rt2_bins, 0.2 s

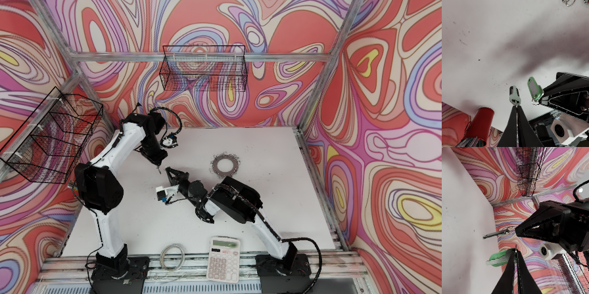R 346 152 144, 67 72 16, 6 -26 96, 2. L 369 196 168, -1 0 -100, -64 -77 1, 1. Camera -121 -65 873, 63 -1 -77, -2 -100 0

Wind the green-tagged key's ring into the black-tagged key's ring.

0 127 128 128 128 128 128 255 128 128 128 128 128 128 255
